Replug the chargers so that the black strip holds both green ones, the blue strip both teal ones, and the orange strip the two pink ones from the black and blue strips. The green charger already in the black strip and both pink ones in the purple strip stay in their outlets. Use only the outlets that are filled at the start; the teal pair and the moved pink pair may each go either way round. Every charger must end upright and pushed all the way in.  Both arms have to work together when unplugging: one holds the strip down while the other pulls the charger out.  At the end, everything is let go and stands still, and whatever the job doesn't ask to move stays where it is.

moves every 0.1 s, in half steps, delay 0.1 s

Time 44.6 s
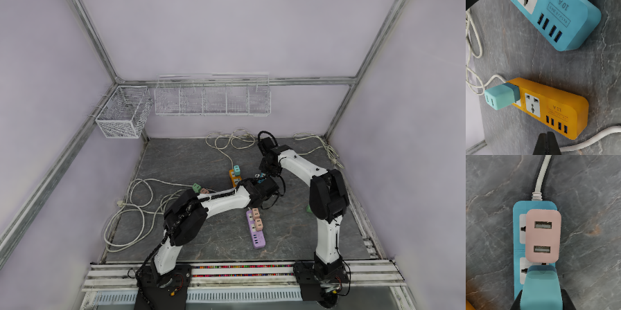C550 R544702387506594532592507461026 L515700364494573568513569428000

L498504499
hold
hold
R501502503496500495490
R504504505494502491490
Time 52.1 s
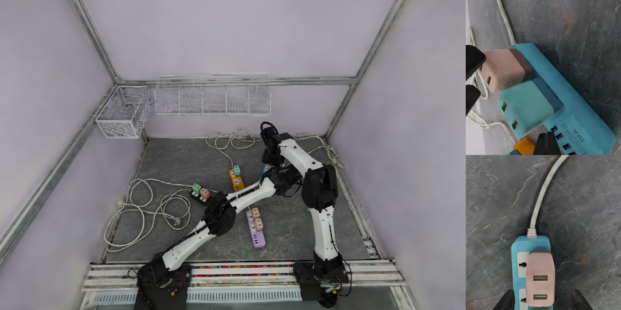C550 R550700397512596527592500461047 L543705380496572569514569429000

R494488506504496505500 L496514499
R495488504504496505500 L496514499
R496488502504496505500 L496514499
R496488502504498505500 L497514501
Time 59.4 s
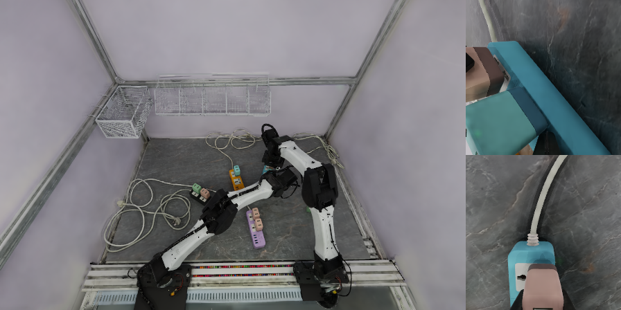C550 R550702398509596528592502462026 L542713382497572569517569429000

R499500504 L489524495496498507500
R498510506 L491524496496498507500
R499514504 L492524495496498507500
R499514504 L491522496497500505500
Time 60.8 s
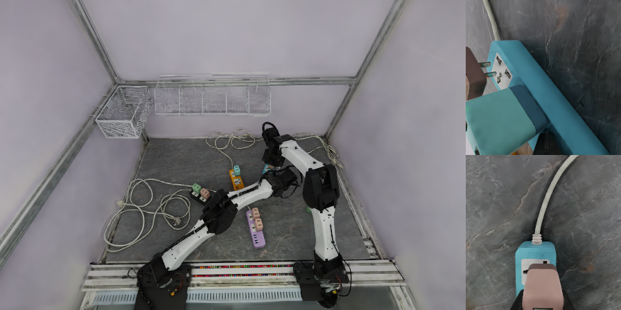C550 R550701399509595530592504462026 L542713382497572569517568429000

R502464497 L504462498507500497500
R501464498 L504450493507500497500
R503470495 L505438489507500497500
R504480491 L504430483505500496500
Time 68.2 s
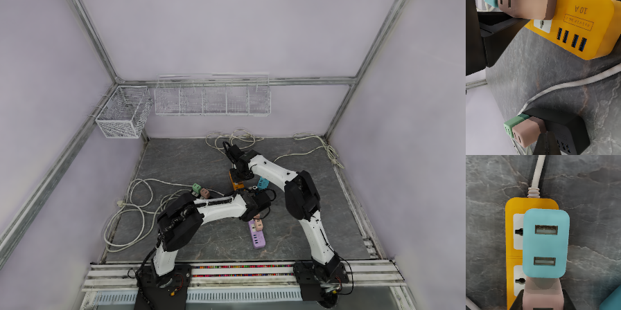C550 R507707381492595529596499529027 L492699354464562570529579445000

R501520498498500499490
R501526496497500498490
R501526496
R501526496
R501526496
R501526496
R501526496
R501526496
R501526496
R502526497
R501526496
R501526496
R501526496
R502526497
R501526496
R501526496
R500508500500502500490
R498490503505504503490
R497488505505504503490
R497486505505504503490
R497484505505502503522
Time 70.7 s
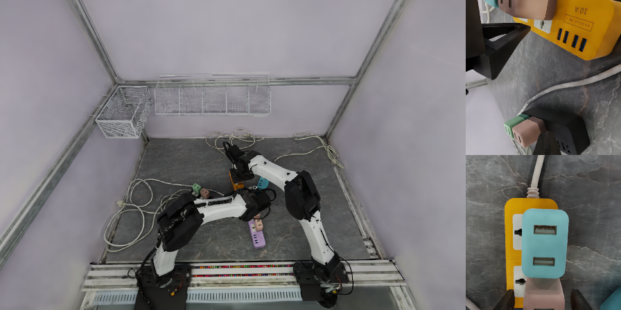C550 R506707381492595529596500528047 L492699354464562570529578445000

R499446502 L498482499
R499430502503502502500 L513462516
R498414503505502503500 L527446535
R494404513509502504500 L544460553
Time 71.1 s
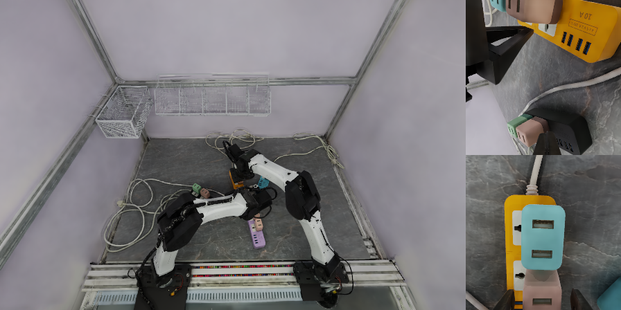C550 R506703381492595529596500528047 L496695356465562570531579446000

R497406515509502504500 L547490560497502505500
R497408519509502504500 L537518560493502510500
R495448530509502504500 L525540553492502512500
R497492534509502501500 L519542541493502510500
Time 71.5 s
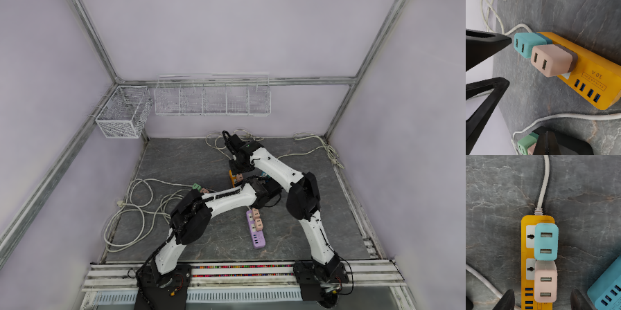C550 R504689385488593535596502527047 L505695366465562571531579447000

R498526532506502499500 L517538533496502507500
R494528534507502500500 L517532528
R490516534511500502500 L514524526
R490502527509500504500 L508514520
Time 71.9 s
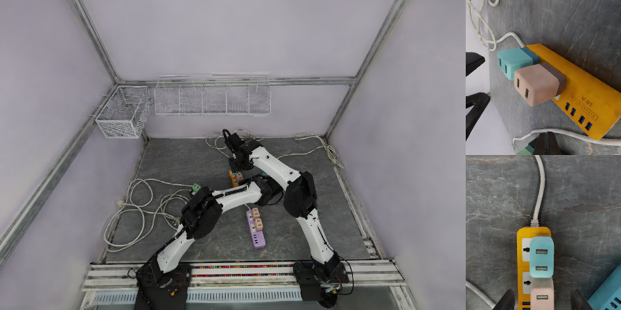C550 R505695389490593535597501526047 L508701369463562570528579445000

R492500523509498504500 L503512517
R492504519509498504500 L500514514
R493510517509498504500 L501518513
R493510517508500503500 L500520512
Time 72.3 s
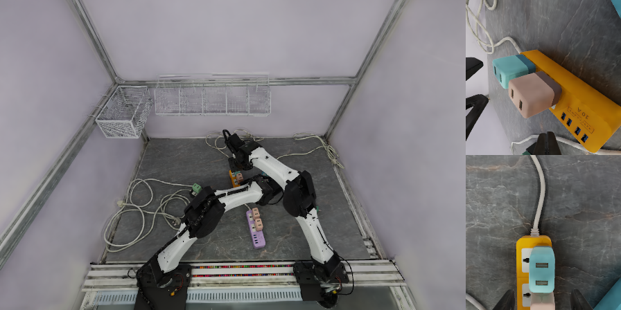C550 R504698390489592537597501526047 L509703370464562570528579445000

R491500521509500504500 L500522512
R490496522511500505500 L500520512
R492496519509500504500 L498516511
R496498514508500503500 L496512509
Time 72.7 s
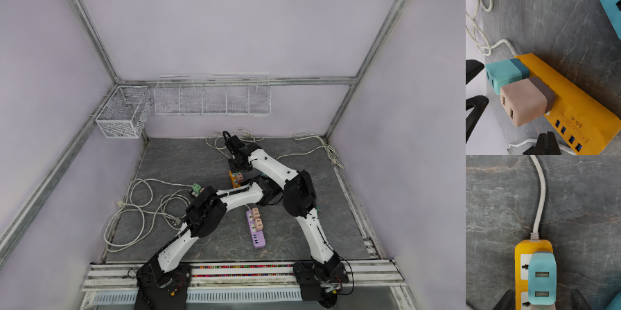C550 R504699392488591539597501526047 L510705371464562570528579445000

R495494511506498502500 L495506508
R496492509506498502500 L495504508
R496490509506498502500 L493504507
R496490509506500502500 L493504507
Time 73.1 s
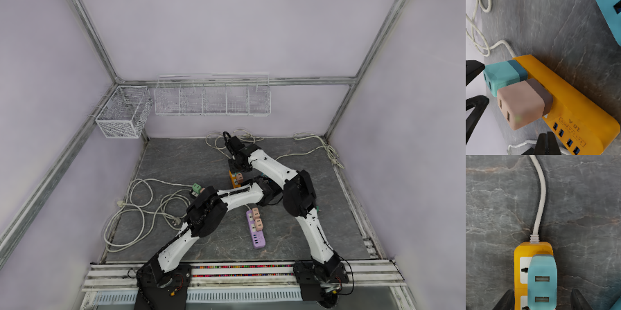C550 R503700392488591539597502526047 L510706371464562570529579445000

R497490508 L494504506
R499492504 L496504502
R499492502 L498504499
R500494500 L499504497
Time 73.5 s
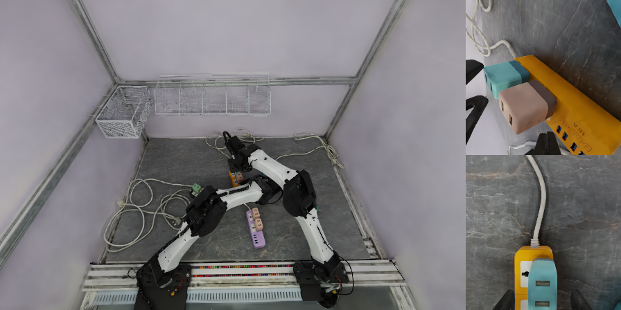C550 R503700393488590541597501526047 L509706372464562570529579445000

R500492500 L499504497
R498492499 L498504496
R498492499 L497504498
R500494500 L497504498
R498494499
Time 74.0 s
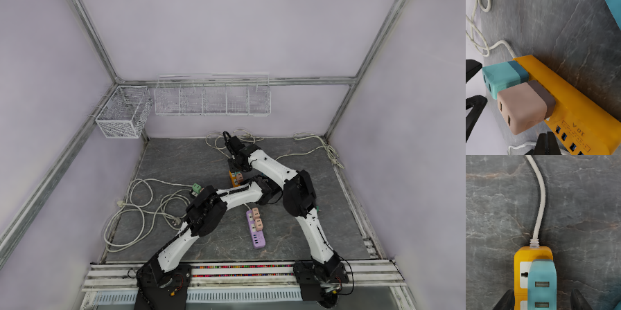C550 R503699393488590541597501526047 L509706372464562570528578445000

R498494499
R498494499
R500494500
R499504502 L498506503
R499512502 L495514508502502497500
R498526503 L493522514
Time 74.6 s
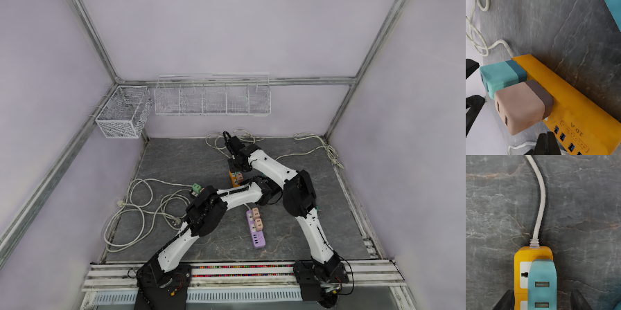C550 R503700393488590541597501526047 L509708372464562570528578445000

R498534503 L491524518
R497532505 L500508522504502493500
R497526505 L502508516504502493500
R496520507 L503510509
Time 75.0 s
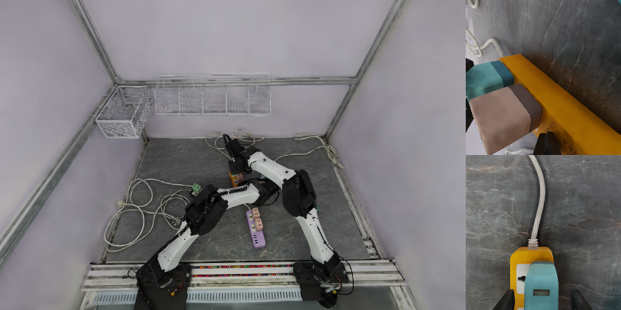C550 R503704393488590541597501526047 L507713374464562570527578444000

R497518505 L503510507501502496500
R497518505 L501510506
R499518502 L499516502495500497500
R499516502 L497522498492500497500
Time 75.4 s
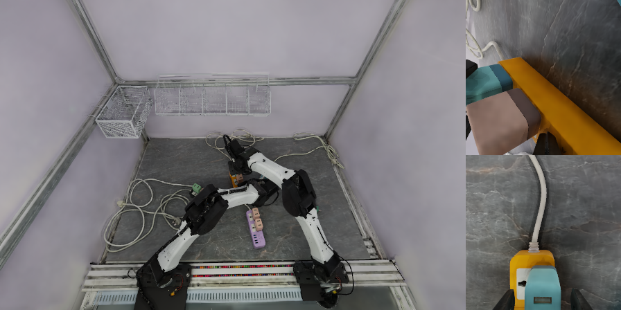C550 R503705393487590542597502526047 L507713374465561571526580445000

R500514500 L497524498491500496500
R500514500 L497524498491500496500
R500514500 L497524498491500496500
R500514500 L497524498491498496500
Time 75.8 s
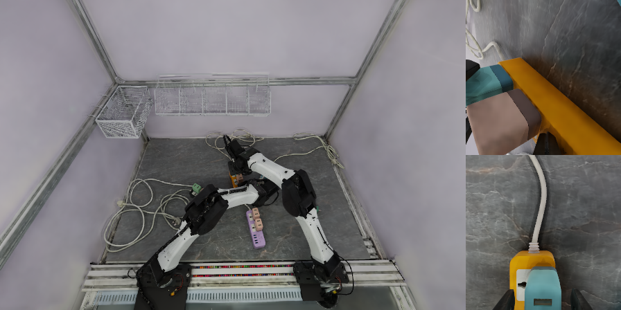C550 R503705394487590542597502526047 L507713374465561571526580445000

R500512500 L497524498491498496500
R500512500 L497524498491498496500
R500510500 L495522497492498497500
R500510500 L495522497492498497500
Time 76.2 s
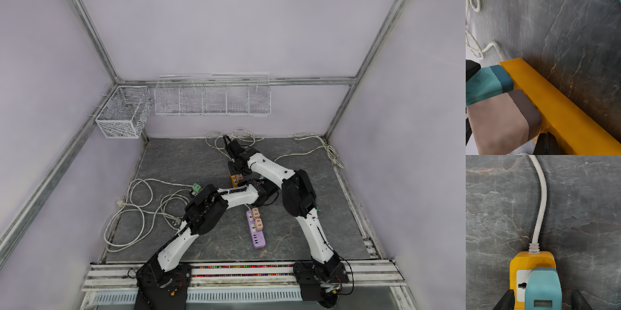C550 R503706394487590542597502526047 L507713375465561571527580446000

R501510498 L496522495492498497500
R501510498 L496522495492500497500
R501510498 L496522495492500497500
R500508500 L496522495492498497500
R500506500 L496522495489498498500
L496522495489500498500
L496522495489500498500
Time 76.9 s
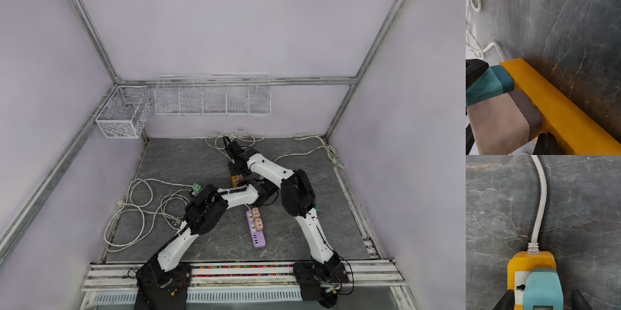C550 R503707393488590541597501526047 L507713375465560572527580446000

R500496500 L496522495489500498500
R500496500 L496522495489500498500
R500496500 L496522495489500498500
R500496500 L496522495489500498500
R500496500 L496522495489498498500
R498496499 L496522495489498498500
R498496499 L496522495489500498500
R498496499 L494524494491500499500
R498496499 L493526496492500502500
R498496499500498500460 L493526496492500502500
R500496500500498500460 L493526496492500502500
R498496499500498500474 L493526496492500502500
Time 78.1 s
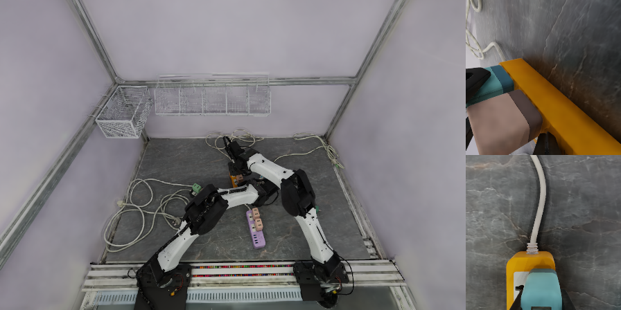C550 R503707394488590541597501526026 L507713375465560572526580446000

R498496499500498500475 L493526496492500502500
R498496499500498500475 L493526496492500502500
R500492500 L493526496492500502500
R500488500 L492526495492500502500
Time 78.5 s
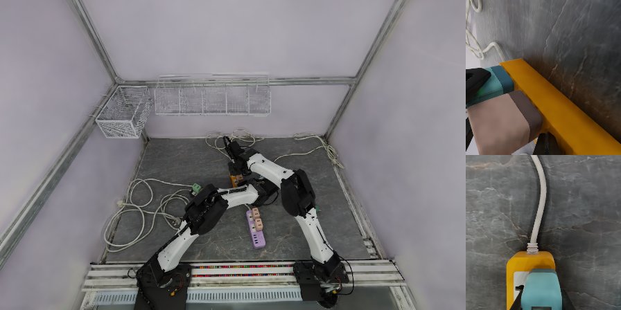C550 R503707394488590541597501526026 L507713375465560572526580446000

R500482500 L493526493492500502500
R498476499 L493526493492500502500
R498474499 L493526493492500502500
R498470499 L493526493492500502500
R498466499 L493526493492500502500
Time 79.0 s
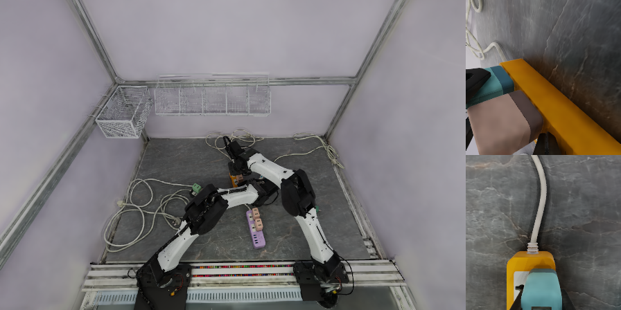C550 R503707394488590541596501526026 L507713375465560572526580446000

R498468499 L493526493492500502500
R498470499 L493526493489500502500
R497472501 L491528492489500502500
R497472501 L491528492489500502500
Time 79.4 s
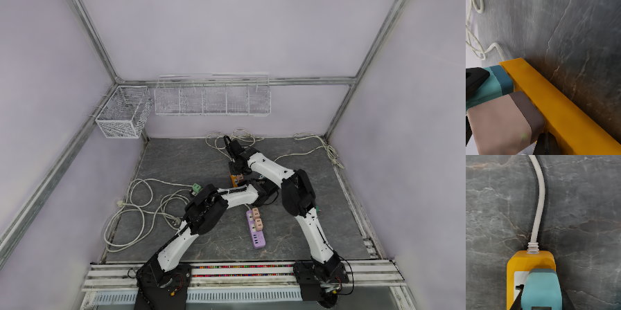C550 R504706394488591541597501526026 L507713375465560572526580447000

R497472501 L491528492489500502500
R496472499 L491528492489500502500
R497474501 L492528490489500502500
R497478501 L492528490489500502500
R497486501 L492526490491500503500
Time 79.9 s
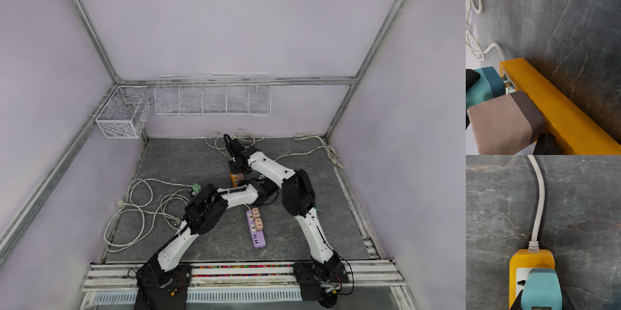C550 R504703394488591541597501526026 L507713375465560572527580446000

L491526492491500503500
L491526492491500503500
L491526492491500503500
L492526490491500503500
R498486499 L494518494493500503500
R498474499 L498510499497500501500
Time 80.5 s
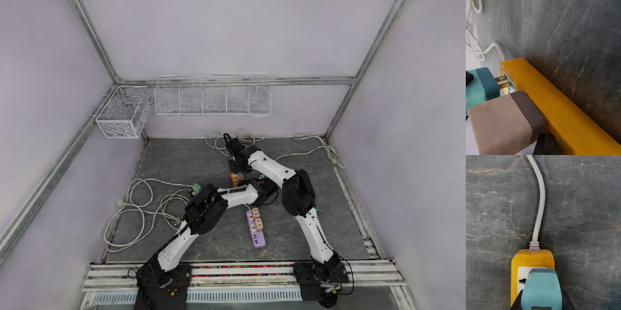C550 R504703394488591541597501526026 L507713375465560572527580446000

R501460498502502501490 L498488496503500499500
R501446498502504501490 L498468496507500497500
R512424503502512501490 L494464491507500497500
R525412502502520501490 L490458486
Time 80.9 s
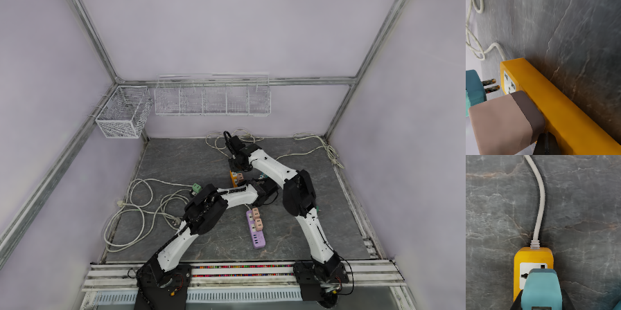C550 R504697394488590541597502526026 L507713375466560573528580447000

R539410502500526500490 L488452482
R562430500498532496490 L486450481
R579442500496534495490 L486446481
R593454504494536494490 L486442481507500500500
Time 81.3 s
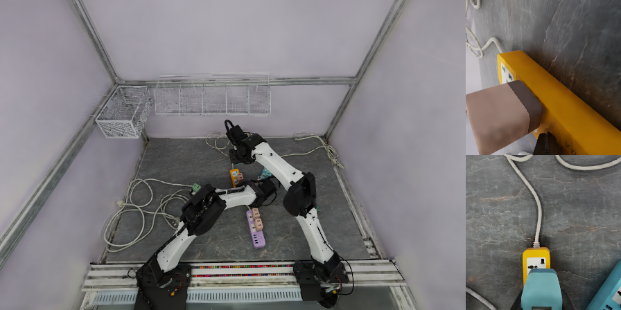C550 R507682394489589544599504517026 L504713373465561571527579445000

R579466507496530495490 L493442488508500498500
R581464508501528496490 L497434491509498497500
R584468507501528496490 L497428493511498495500
R595468508499530497490 L496420492513498494500
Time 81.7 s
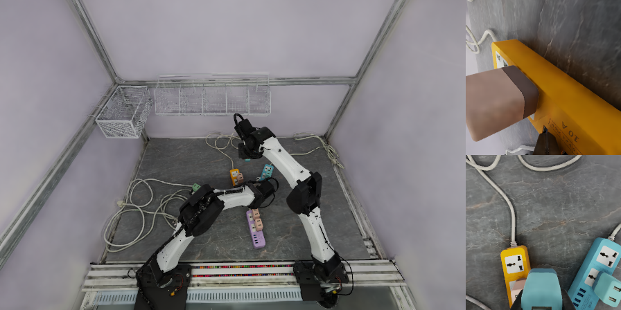C550 R518676396495589545600503504026 L502713371464563569525578443000

R579482507499526497490 L498420496513498494500
R585502508498528496490 L498398496517494492500
R588518508496528495490 L498380496518492490500
R596524511498530496490 L496360495522490488500
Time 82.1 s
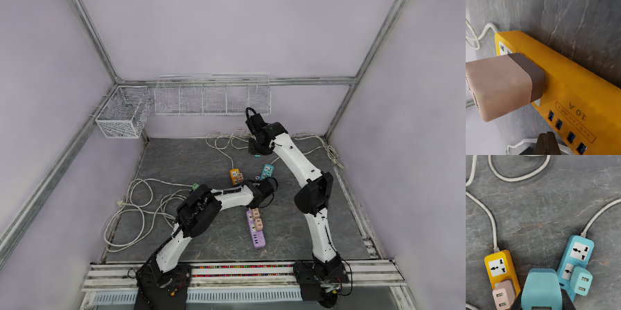C550 R530673396501590544600503493026 L500710369463563568525577442000

R573514517502524497490 L502366501523492487500
R568526521506526499490 L492364495526488486500
R562540522507528500490 L478366486528486487500
R567562518506530499490 L468362479529484488500
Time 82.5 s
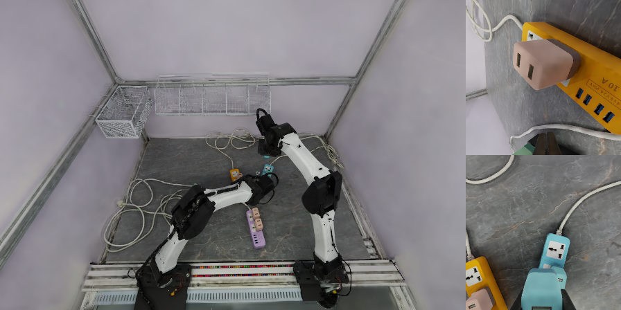C550 R541677396506591542598502482026 L498700368462563568532577445000

R549546520507524500490 L477376485531488489500
R540550526510524499490 L463396476533486490500
R531558525512524500490 L447422468535484490500
R532574521510526499490 L432438458537482491500
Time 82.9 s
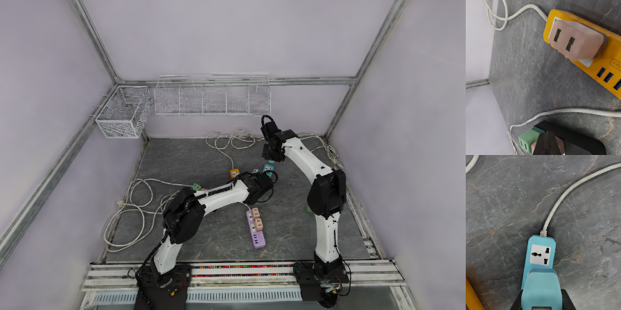C550 R547687397510591541596501473026 L493693364461562568539578451000

R523574520507522500490 L435454460539480488500
R517562521510520499490 L446466469544482484500
R511554524510516499490 L454480475544482484500
R510548518507514497490 L466492482544484484500
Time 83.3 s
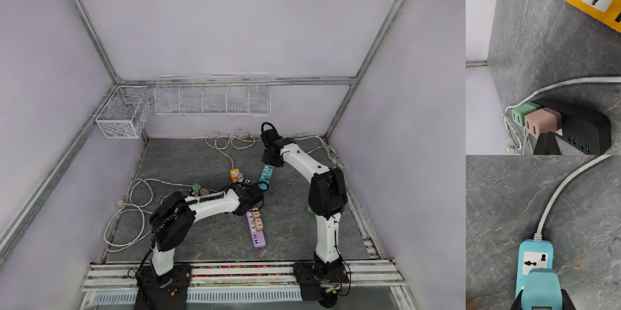C550 R549696397512590542594503467026 L481697355456558568544580459000

R509538515504510498490 L480490494544488484500
R510534514502510497490 L490486501543490483500
R512538508501508496490 L498476506542492484500
R511540505499508494490 L503468509539494485500
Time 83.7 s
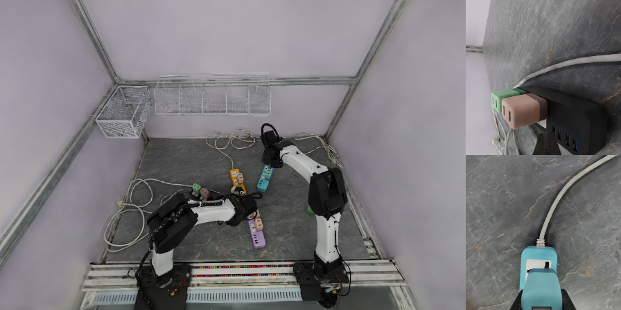C550 R548697399511589545594505465026 L476705351454555569550581468000

R512540503496508495490 L507462512535496490500
R514532504496508495490 L505464511532496492500
R514532504496508495490 L507462512530498494500
R512532503497506493490 L505466511528498497500
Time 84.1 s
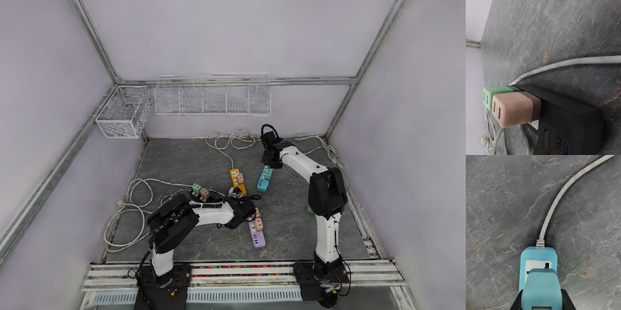C550 R548698399512589545594505465026 L475707351455554571555579474000

R512532503497506493490 L503470509527498499500
R509532504496506495490 L505472511527498499500
R509530501495504497490 L504474508526498500500
R506524499495502497490 L506472509524500504500
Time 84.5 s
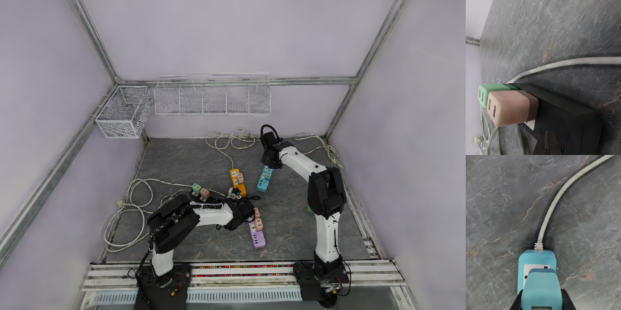C550 R549700399514589544593503463027 L475709351455553572558579477000

R504508498 L506466509524500504500
L505462511523502505500
L505462511523502505500
L505462511520502506500
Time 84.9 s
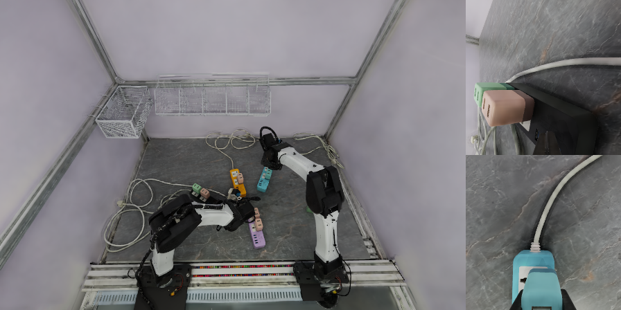C550 R549702399515589543593502463027 L475710351455553572558578479000

L505460511520502506500
L505462511518502505500
L502466511517500504500
L502472508513500502500
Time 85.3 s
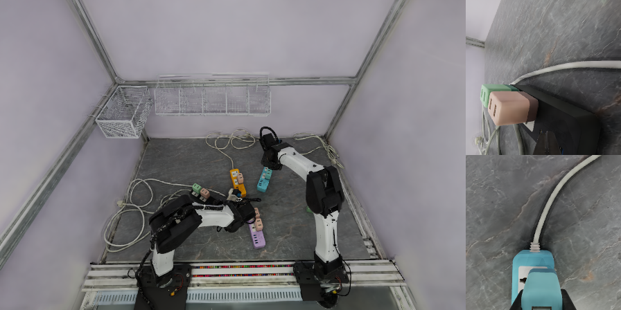C550 R549702399515589543593502463027 L475708351455548575556581482000

L502478508509500501500
L504484505
L505488503
L503492502
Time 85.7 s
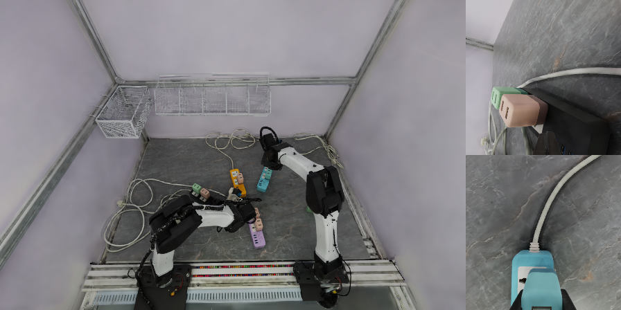C550 R550702399515589543593502463027 L475706352454544577555582485000

L502494501
L500498500
hold
hold
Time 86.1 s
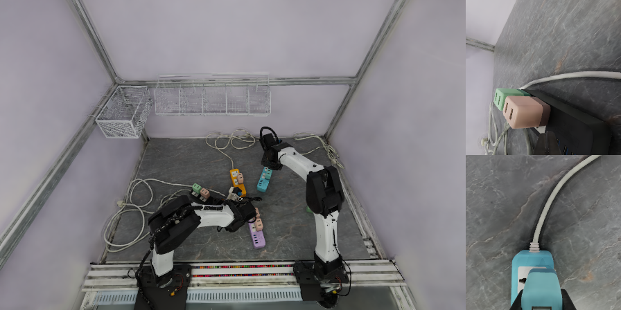C550 R550702399515589543593502463027 L476705352455544577556582486000

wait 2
R498502499
R497506498498502499490
R497508498
R496510499
R497512498498502499490
R497516498497502498490
R498520499
R498522499
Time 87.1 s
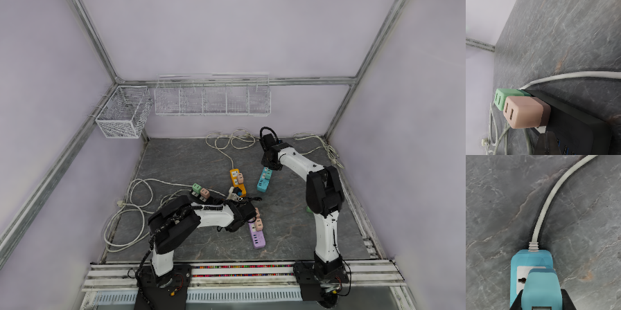C550 R550702399516589542592502462027 L476705352455544577555582485000

R498522499
R497522498
R497522498
R498522499
R500520500
R498516499
R499510497
R501506498
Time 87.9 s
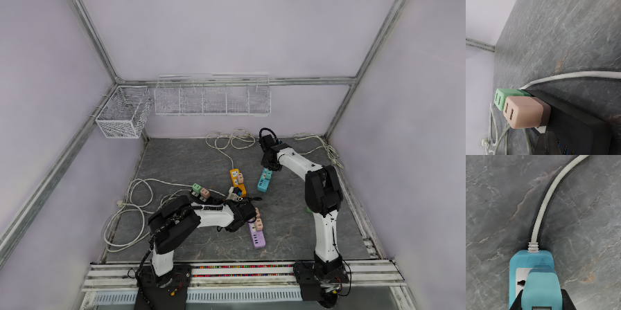C550 R550705399516590541592501461027 L476705352455544577555582485000

hold
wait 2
R499502502
R499506504504500501490
R499510504
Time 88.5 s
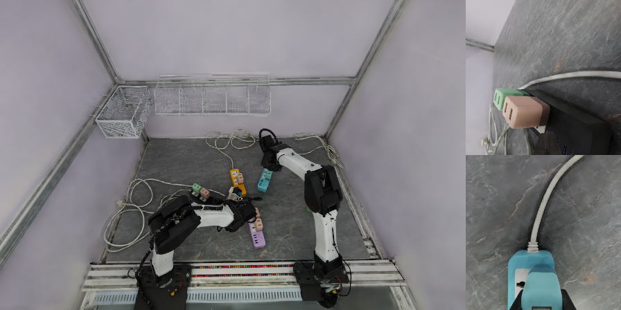C550 R550705399517590541592501461027 L476705352455545577556582485000

R499512504
R500516500501498503490
R499520494495498504490
R498520492495498504490
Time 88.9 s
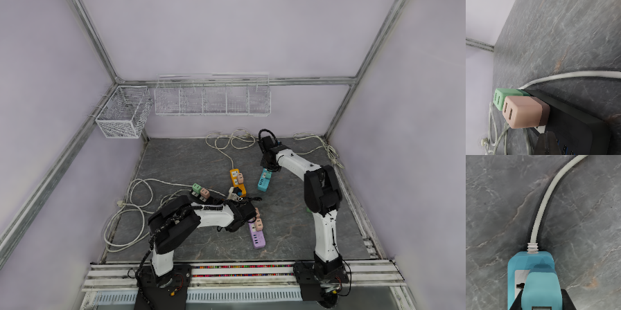C550 R550706400518588544592501461027 L476705352455545577556582485000

R496526488492496504490
R495532485491496503490
R495530485489496505490
R496526488491496503490
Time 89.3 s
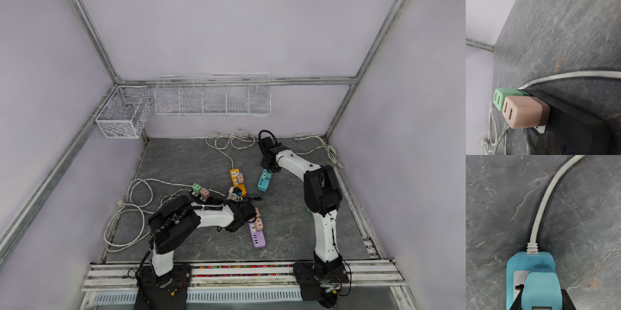C550 R550707400518588544592501461027 L476705352455545577556582485000

R496524488491496503490
R496524488491496503490
R496524488491496503490
R496524488491496503490
R496524488491496503490
R496524488491496503490
R496524488491498503490
R496524488491496503490
R496524488491496503490
R496524488491496503490
R496524488491496503490
R496524488491496503490
R498508496495496504490 L500496500
R499490504501496503490 L500494500
R498488506 L500496500
R498486506 L500498500
R498484506501496503522
R498484506501496503522
R498476506501496503519
R498468506
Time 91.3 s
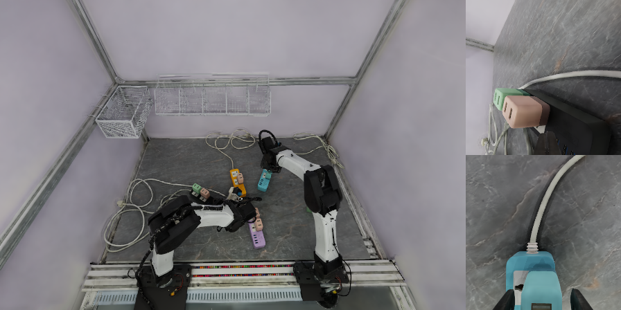C550 R550707399517589543592501462047 L476705352455545577555582485000

R498456506
R497444508
R496426509505498503500
R496412509507496504500
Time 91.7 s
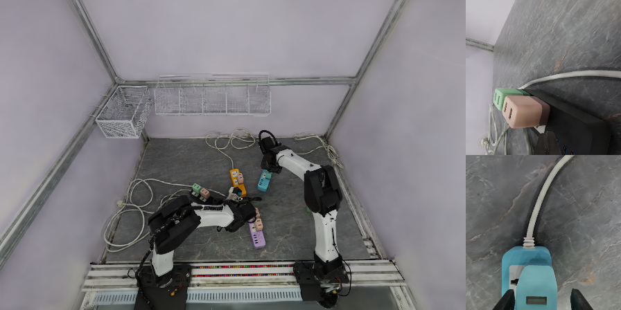C550 R550706398517590540593499462047 L476705352455545577555582485000

R488392507507486504500
R483378501508478503500
R481366497508474503500
R464362489511466505500
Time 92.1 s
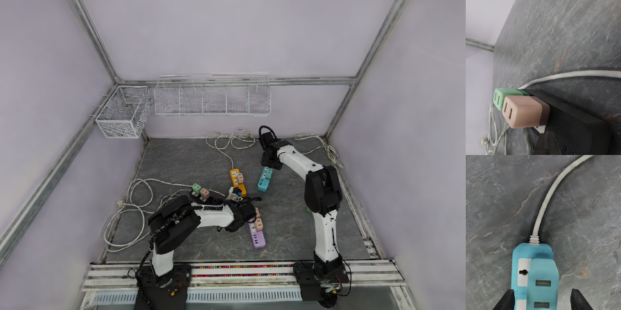C550 R549699399515591539595498468047 L476705352455545577555582485000

R450360481513462506500
R442374476513460506500
R426390470512460508500
R419404466512460508500
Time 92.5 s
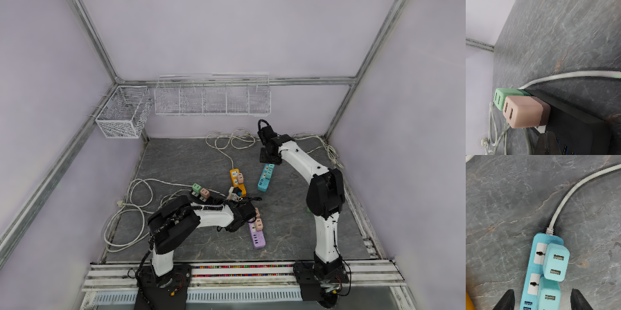C550 R542688396507590542599499485047 L476705352455545577556582485000

R418410465512460508500
R413416464513462509500
R409418467515464510500
R409422467515466510500
